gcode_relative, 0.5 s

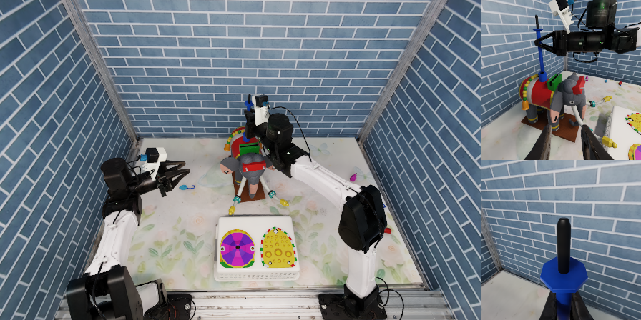R 533 21 356, 90 44 0, 44 -90 0, 12. L 326 227 304, 50 -87 -4, -87 -50 -1, 31. Camera -123 63 882, 64 -2 -77, -1 -100 1

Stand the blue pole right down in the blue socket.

T1 G91 G1 X-3.2 Y2.5 Z-1.0 A0.0 B0.0 C0.0 S0.0
T2 G91 G1 X0.0 Y0.0 Z0.0 A0.0 B0.0 C0.0 S29.8
